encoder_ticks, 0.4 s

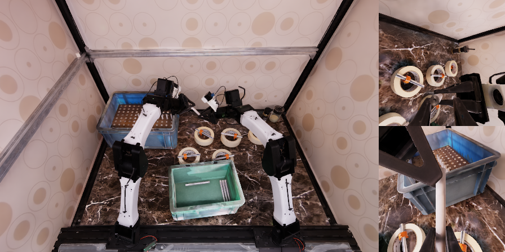R joints 19 129 117 -28 -48 -21, 510 2 211, 24 87 -43, 92 -34 -18, 11. L joints -15 125 128 -44 37 -37, 526 57 260, 42 -74 -53, -12 -63 77, 31. Camera -126 66 886, 64 0 -77, -1 -100 0
2268,3512,3377,1734,1497,1815,11,1873,3476,3504,1546,2465,1622,31

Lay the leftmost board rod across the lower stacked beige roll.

2248,3483,3320,1752,1481,1788,0,1904,3431,3467,1518,2459,1667,31
